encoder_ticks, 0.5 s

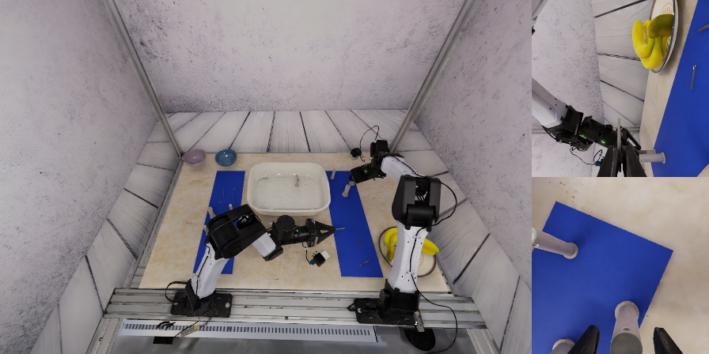R joints -4 130 105 -40 -14 -25, 542 -311 59, 43 20 -88, 40 -92 -1, 39. L joints -54 121 45 76 25 89, 232 -141 123, 17 -98 -1, -1 1 -100, 3. Camera -157 50 862, 65 6 -76, 4 -100 -4
1998,3530,3244,1595,1885,1764,39,1436,3426,2558,2912,2337,3062,3

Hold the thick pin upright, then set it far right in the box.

1997,3530,3243,1596,1884,1763,16,1436,3426,2558,2912,2337,3062,0
